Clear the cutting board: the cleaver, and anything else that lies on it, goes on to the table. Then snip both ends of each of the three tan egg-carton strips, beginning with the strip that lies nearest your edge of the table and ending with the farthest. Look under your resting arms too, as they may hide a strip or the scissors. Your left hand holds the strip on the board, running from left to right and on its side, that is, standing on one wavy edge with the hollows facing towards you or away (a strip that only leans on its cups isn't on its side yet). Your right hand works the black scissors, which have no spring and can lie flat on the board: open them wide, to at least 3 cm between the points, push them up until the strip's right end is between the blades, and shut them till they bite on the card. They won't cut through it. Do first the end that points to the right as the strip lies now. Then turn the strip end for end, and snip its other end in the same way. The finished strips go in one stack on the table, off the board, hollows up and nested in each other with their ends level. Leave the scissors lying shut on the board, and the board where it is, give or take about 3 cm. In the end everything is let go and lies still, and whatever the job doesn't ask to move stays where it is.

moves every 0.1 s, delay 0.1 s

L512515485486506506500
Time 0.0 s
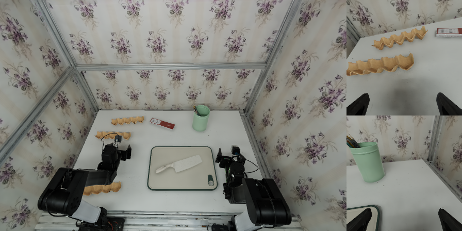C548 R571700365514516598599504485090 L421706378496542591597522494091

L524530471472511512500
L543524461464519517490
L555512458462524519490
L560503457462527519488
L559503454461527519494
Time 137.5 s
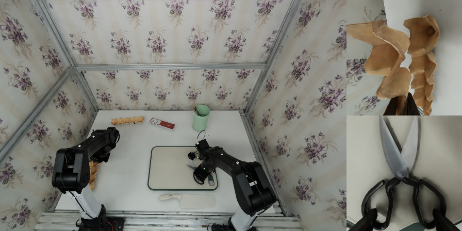C548 R536726340492600505570502571075 L385707355431572489572569493011

hold
hold
L499508503502501501490
L499515506504501502490
L499523505503501502490
L500529501
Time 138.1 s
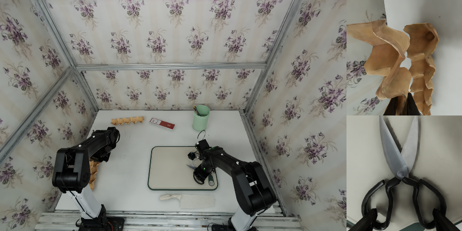C548 R536726340492600505570502571075 L385709356430571491572570494011

L500529496499500501490
L501528492497500500490
L501518493
L501511495
L501505497
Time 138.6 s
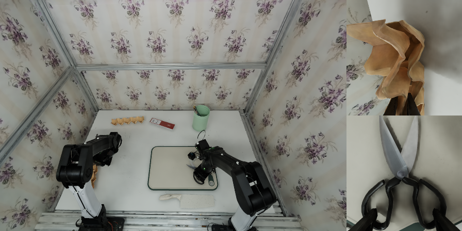C548 R536726340492600505570502571075 L385718355430571490571570492011

L501504496
L501503495
L501503495
L501502496
L501501498
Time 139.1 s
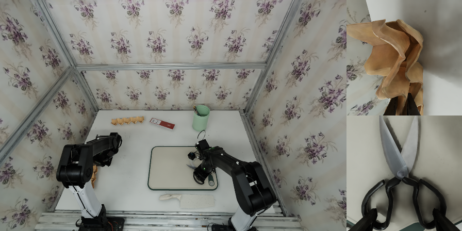C548 R536726340492600505570502571075 L385719355430571489571570492011

hold
hold
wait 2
L498498499500500500514
L496496499500501500511
L496496497500500500510
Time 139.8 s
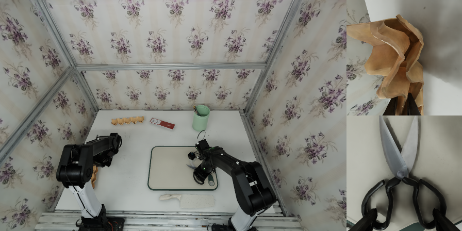C548 R536726340492600505570502571075 L385719354430570489571570491021

L497496495499499500500
L503489494499498500500
L510483493499497500500
L516477501500500500500
L519472510502503499500
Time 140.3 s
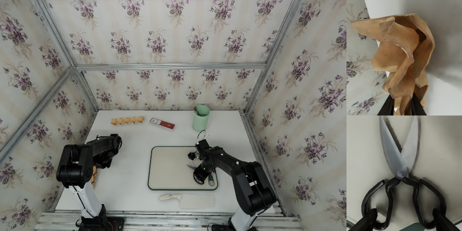C548 R536726340492600505570502571075 L386717352429569486571570490021

L521474534504515499500
L522478552505525498500
L524483571506537498509
L525484586508546498509
L526482593509550498510
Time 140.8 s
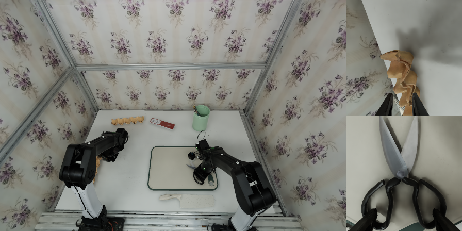C548 R536726340492600505570502571075 L395714368430571509566569470030

L529481594509553498506
L531482591508554498508
L533483588508555498506
L532486585507555498508
L532490584506555498506
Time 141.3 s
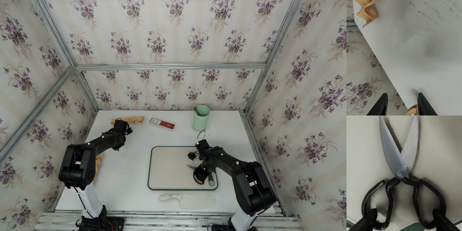C548 R536726340492600505570502571075 L404711394452573549541568439042

L531491585505554497508
L532489583506552496506
L524488574507542497506
L518491563507532497500
L511498547506519498500
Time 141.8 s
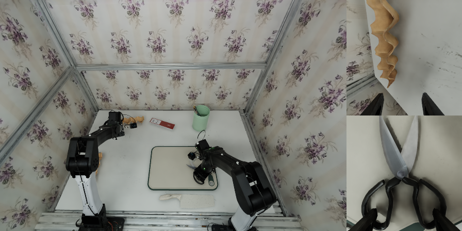C548 R536726340492600505570502571075 L410713421485574566508567427052

L505504537506510498500
L503502523505506498500
L503496518505504498500
L503488515506504498500
L503484516507503498500
